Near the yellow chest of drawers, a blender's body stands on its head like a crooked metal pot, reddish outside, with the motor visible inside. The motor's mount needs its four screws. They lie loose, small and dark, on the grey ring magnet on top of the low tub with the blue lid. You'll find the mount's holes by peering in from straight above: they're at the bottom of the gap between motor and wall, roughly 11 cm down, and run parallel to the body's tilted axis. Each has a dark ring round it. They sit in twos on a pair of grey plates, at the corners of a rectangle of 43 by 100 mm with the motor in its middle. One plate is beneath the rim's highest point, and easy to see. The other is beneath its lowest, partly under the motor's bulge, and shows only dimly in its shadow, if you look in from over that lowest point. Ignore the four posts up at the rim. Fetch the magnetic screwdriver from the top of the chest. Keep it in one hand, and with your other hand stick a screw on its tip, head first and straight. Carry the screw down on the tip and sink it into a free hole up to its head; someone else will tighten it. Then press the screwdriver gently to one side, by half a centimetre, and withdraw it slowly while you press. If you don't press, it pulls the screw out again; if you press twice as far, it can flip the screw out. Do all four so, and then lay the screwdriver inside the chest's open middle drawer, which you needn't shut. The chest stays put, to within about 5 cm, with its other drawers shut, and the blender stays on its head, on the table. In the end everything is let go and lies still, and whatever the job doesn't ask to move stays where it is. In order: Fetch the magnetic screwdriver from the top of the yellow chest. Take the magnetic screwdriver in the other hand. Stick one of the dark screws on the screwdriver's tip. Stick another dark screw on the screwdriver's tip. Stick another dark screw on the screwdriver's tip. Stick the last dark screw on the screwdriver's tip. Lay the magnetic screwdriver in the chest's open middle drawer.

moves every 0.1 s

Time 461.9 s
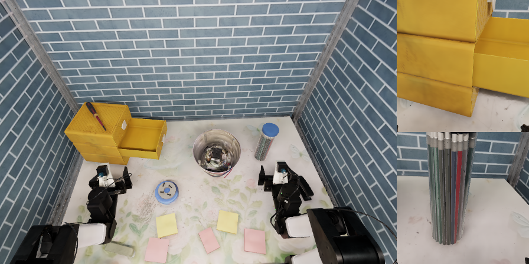C550 R577690361510516598599489492093 L414688356482517597598502518094

L499492501498499499460
L498484503497497499460
L496460508494493497460
L494443512491490495481
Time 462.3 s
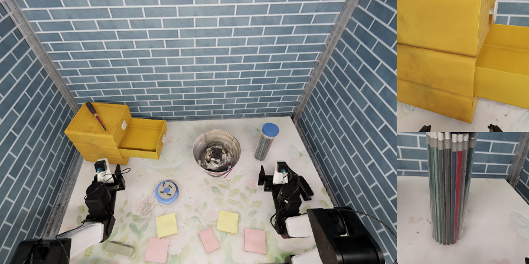C550 R577690361510516598599489492093 L414679358480517596598501520041

L492442517485487493490
L488457517478484492500
L486483523471483492500
L485497526468482491500
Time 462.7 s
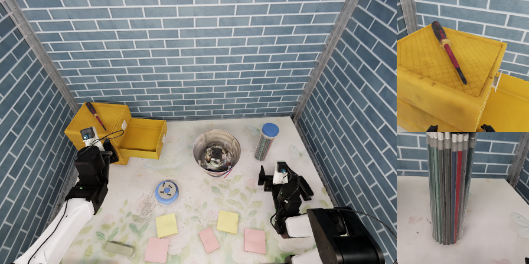C550 R577690361510516598599489492093 L411654369470526592594495532036

L485507528469482492500
L486510527473483492500
L488510521477485493500
L489508518480486494500
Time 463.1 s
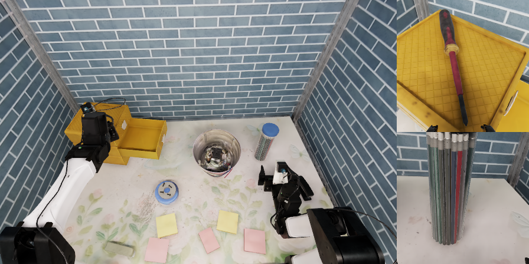C550 R577690361510516598599489492093 L408652381461548579589496546036

L489505514483487495500
L489503511486489496500
L490504506488490497500
L492505503489492498500
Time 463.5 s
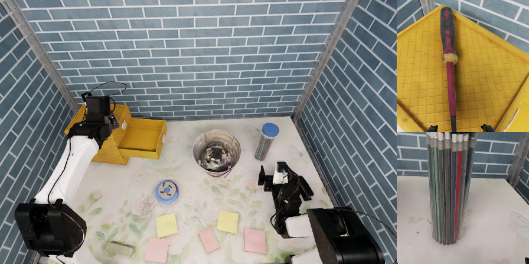C550 R577690361510516598599489492093 L407650388458558570585496553036

L492505502491493499500
L492504502493493500500
L492504502494494500500
L492502503494494500500
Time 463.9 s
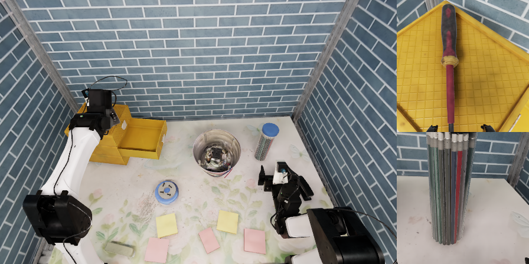C550 R577690361510516598599489492093 L406650390457563565583498556036

L492501503495494500500
L492501503495494500500
L492504499495495500500
L492505498496496501500
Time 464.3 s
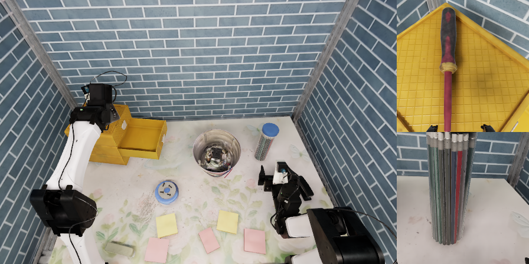C550 R577690361510516598599489492093 L406649392456565562581498558036

L493505496497496501500
L494503498498497501500
L494503499499497501500
L495502499499497501500
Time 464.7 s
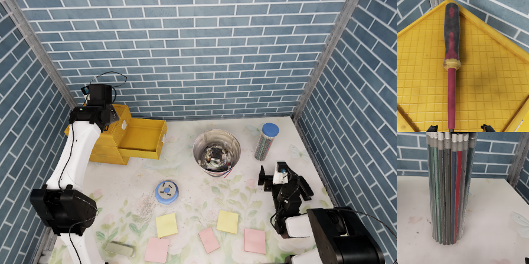C550 R577690361510516598599489492093 L405650391456566561581499559036

L495502500499497501500
L497501500
L498501500
hold
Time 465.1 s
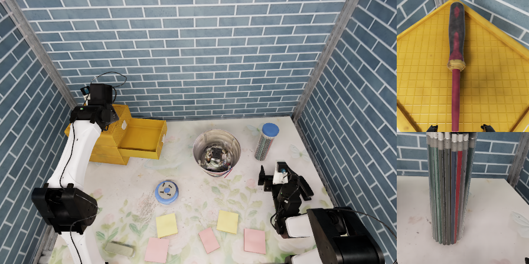C550 R577690361510516598599489492093 L404651391454566559579501561036

hold
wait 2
L497502502
L494504505
L488510511
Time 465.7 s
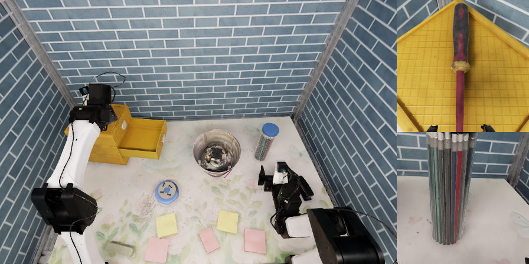C550 R577690361510516598599489492093 L402651391453566558578501562036

L486514515
L488515517
L493514516501503500500
L498512515501504500500
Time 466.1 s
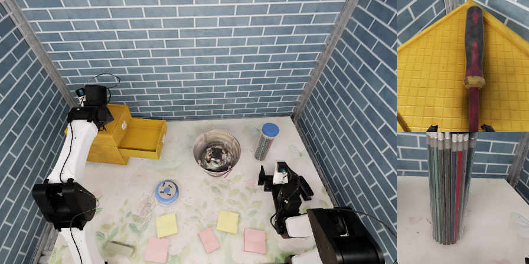C550 R577690361510516598599489492093 L397655394451566557576501564036

L500512513501505499500
L501512511500505499500
L501514510500504499500
L502514510500504500500
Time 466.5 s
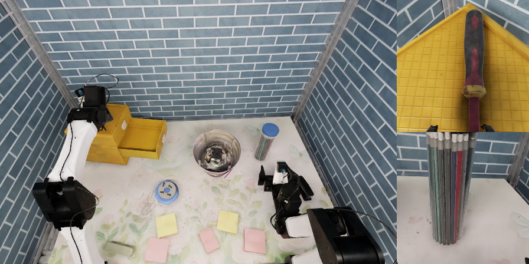C550 R577690361510516598599489492093 L395656396451565558577500564036

L503515509499504500500
L503514508499504500500
L503512508499504499500
L503512507499504499500
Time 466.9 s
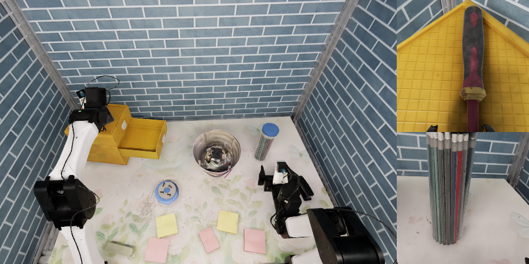C550 R577690361510516598599489492093 L395658397451565558577500564036

L503510507499504499500
L504508506499504500500
L504508505499504500500
L504507505500504500500
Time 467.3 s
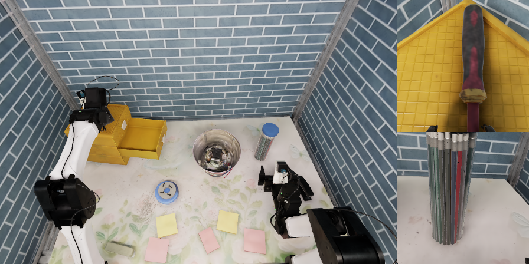C550 R577690361510516598599489492093 L395659397452565558577500564036

L504507505500504499500
L504505503500503499500
L503500502
L502500501
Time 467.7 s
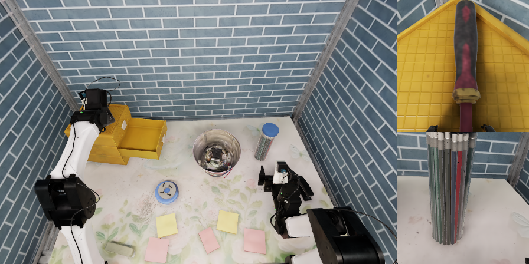C550 R577690361510516598599489492093 L396661398454566559579500562036

hold
hold
hold
hold
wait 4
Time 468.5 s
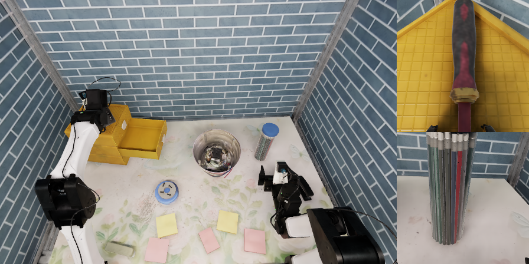C550 R577690361510516598599489492093 L396661399454566559579500561036

L500498499500500500464
L500497499500500500464
L500497499500500500484
L500497499500500500493
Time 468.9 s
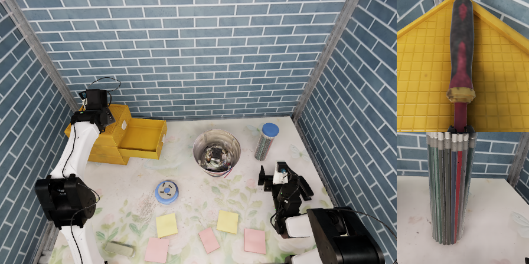C550 R577690361510516598599489492093 L396661399454566559579500561008

L500497499500500500493
L500497499500500500493
L501494497
L502490494
L506480488
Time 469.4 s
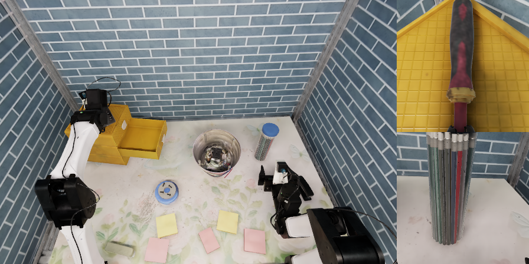C550 R577690361510516598599489492093 L396661398454567559579500561008

L509471482501501500493
L515467477502505500493
L521464474504510500493
L528471475505517499493
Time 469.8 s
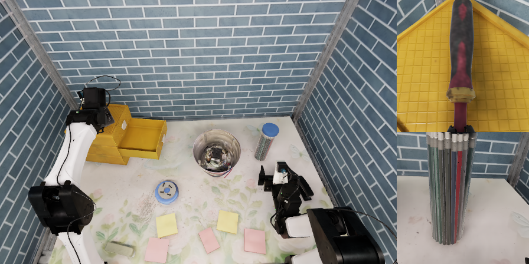C550 R577690361510516598599489492093 L400655391457567560582501557008

L532482478505522499493
L536490484505526499493
L538492488506528498493
L540490490508530498493
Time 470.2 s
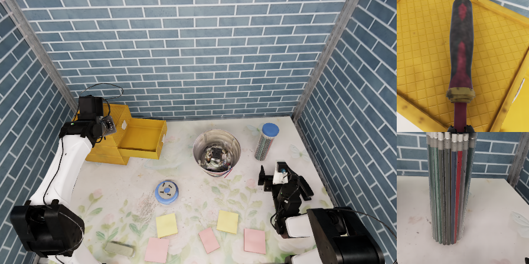C550 R577690361510516598599489492093 L408655383473569567593499538008

L541487490509530498493
R497498499500498502463 L542485489510531498493
R494495498499497504463 L543484489510531498493
R484488496498492508480 L543486488510531498493
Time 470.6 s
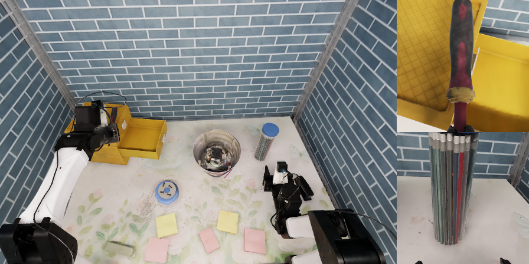C550 R577689360508516598599490493057 L418655378494567574599496512008

R477483494497488513500 L543487487509531497493
R470482493495484517500 L543488486509531497493
R465486494492481519500 L543488485509532497493
R462490493489480520500 L544488484509532497493
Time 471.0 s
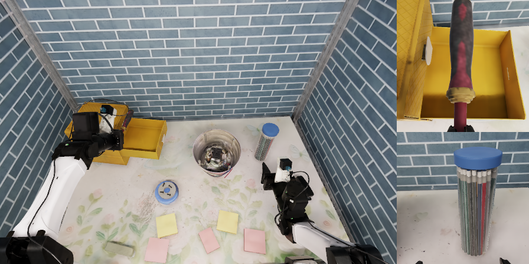C550 R570679358493514599600504507056 L429655373516565575599493485008

R461492492488479520500 L544488483509532497493
R460491491488479521500 L544489481509532497493
R459489490488479521500 L544490480509532497493
R459486489489478521500 L544490479509532497493
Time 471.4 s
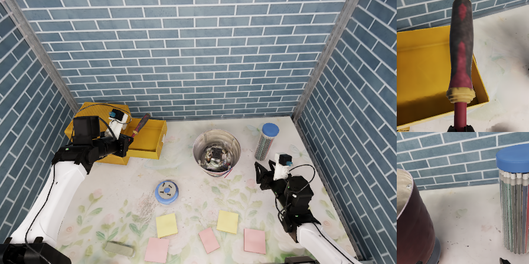C550 R560674356471518594594522524056 L439655368538562569591491458008

R459482489490478521500 L544490478509533496493
R460480488491479521500 L543491476508533496493
R460478488491479521500 L543492474507533496493
R460475487492479522500 L543494472506533496493
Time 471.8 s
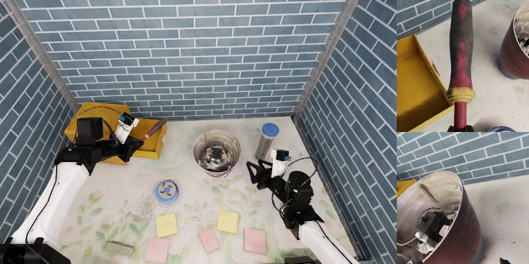C550 R549668353451517585582542539056 L450654363557557559575493434008

R461472488493479522500 L543496471505533496493
R461471488493479521500 L542496472505532496493
R461470488493479521500 L541497474504532496493
R462469488494479521500 L540497475504532496493
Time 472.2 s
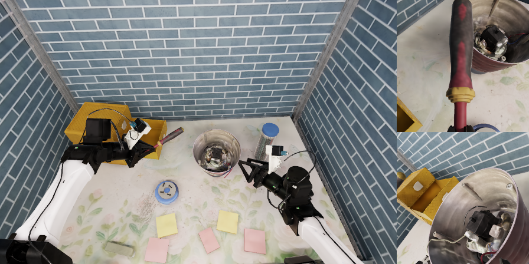C550 R539662349432512573564560549056 L461654357572555542553494416008

R463467488495479521500 L539497474504532495493
R465466489496480521500 L537498473503531495493
R468466490497482519500 L534497474503529495493
R474469491499485516500 L528497478502524495493
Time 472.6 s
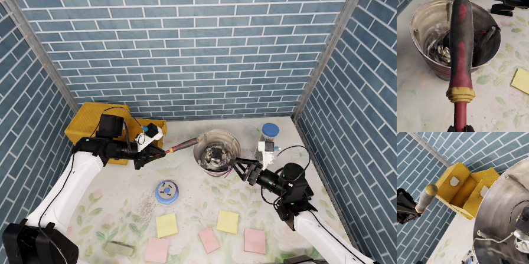C550 R529656346419503559542573554056 L471654351582553523529497404008

R478471492500487513500 L523497480501520495493
R482473494500489512500 L520497482500517495493
R484476495501491510500 L518497484500516495493
R487478495501492509500 L517497486500514495493
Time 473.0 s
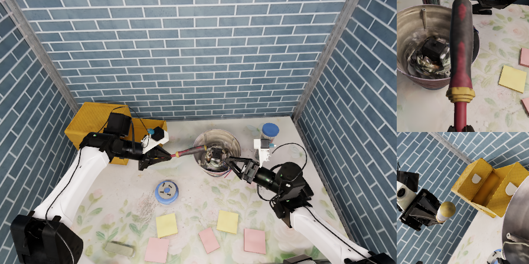C550 R524651344414496551529578555056 L476654348584552512515499401008

R488481496501493507500 L515497487499512495493
R490482497501495506500 L512497488499510495493
R491484497501495505500 L512496489498510495493
R491485497501495505500 L513496490498510495493
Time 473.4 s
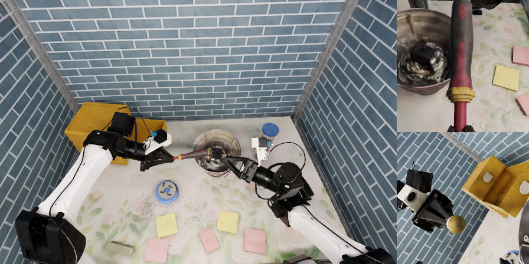C550 R522649343412492547523580556056 L478654346585552507509500400008

R491486498501495505500 L513497490498509495493
R493487499501496504500 L511498490498508496493
R495489499501497503500 L508497492497506496493
R497490500502498502500 L506496494497504495493
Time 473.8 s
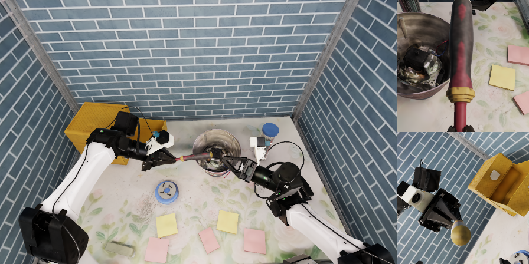C550 R520647343411489544518581556056 L480654345585552503504501400008

R497491500 L506497495497504495493
R497492500 L506497495497503495493
R497492500 L506497495497503495493
R498494500 L505498496497503496493
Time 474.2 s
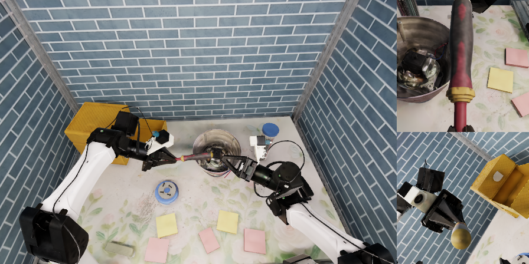C550 R520646343411488543517580557056 L481653345586551502502500400008

R498497500 L504500497498502497493
L502500498
hold
hold
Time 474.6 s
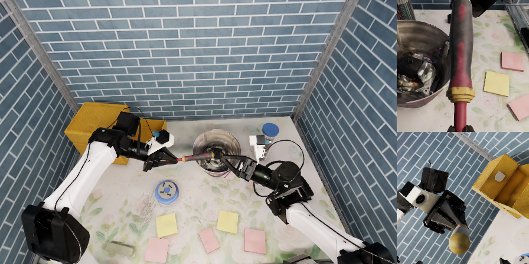C550 R519645343410488543516580558056 L482653344588548499501498400008

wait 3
R497500501
R493500502
R483501504
R476502507
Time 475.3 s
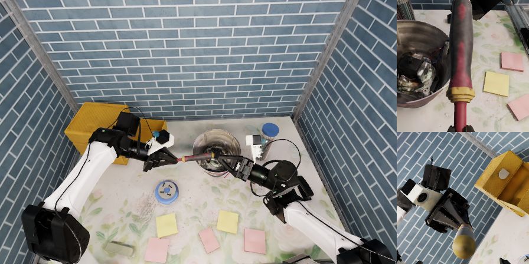C550 R517645342409487541515580558056 L482653344588548499500498400008

R472503508500503499500
R475503510501505498500
R482503511501506498500
R486504511500506498500
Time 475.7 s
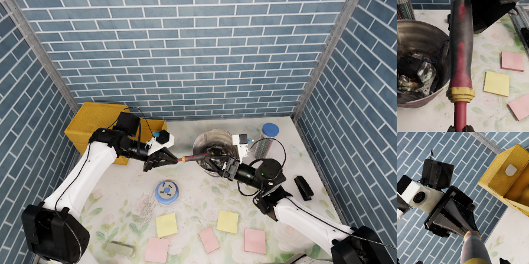C550 R506645342409487539514580558056 L482653344588548499500498400008

R489506510500505498500
R490506508500505498500
R494506507500504498500
R495505506501504498500
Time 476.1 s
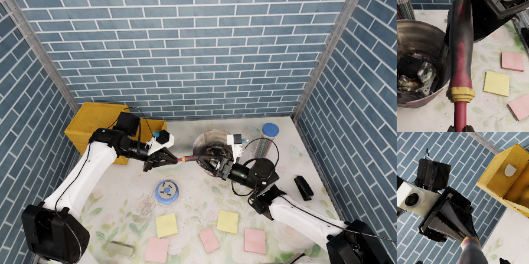C550 R502645343409488540515581557056 L482653344588548499500498400008

R495505506501504498500
R493505505501503498500
R495505505501503499500
R496504505501503499500
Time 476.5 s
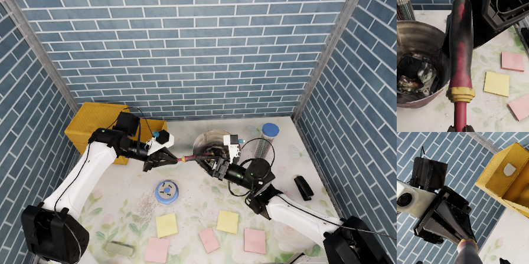C550 R499647343409489541516581557056 L482653344588548500500498400008

R497503504501503499500
R498501503502503499500
R500500503502503499500
R502500504502503499500
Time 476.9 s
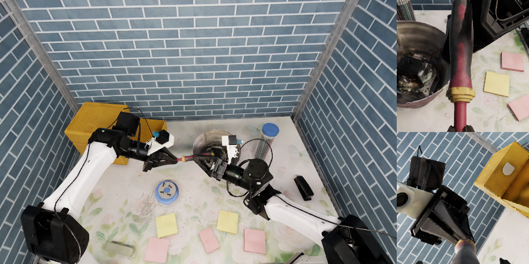C550 R498647343410489541516581556056 L482653344588548500500498400008

R502500504502502499500
R502500504
R502501503
R502502503
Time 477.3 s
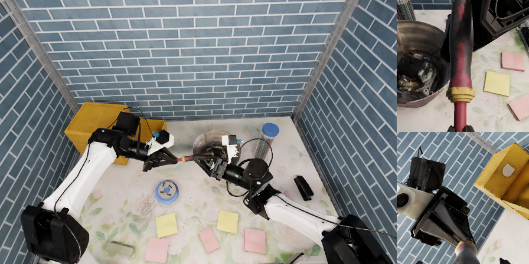C550 R498647344410489542517580557056 L482653344588548500501498400008

R502501503
R502501502
hold
hold
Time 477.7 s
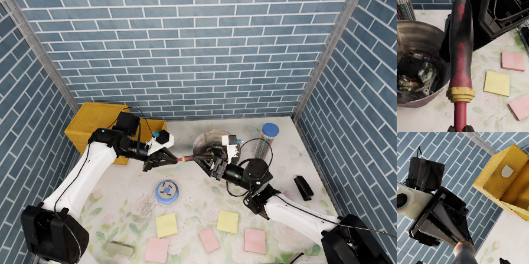C550 R498647344410489542517580558056 L482653344588548500501498400008

R500501500500500500460
R500500500500500500460
R500500500500500500462
R500500499500500500478
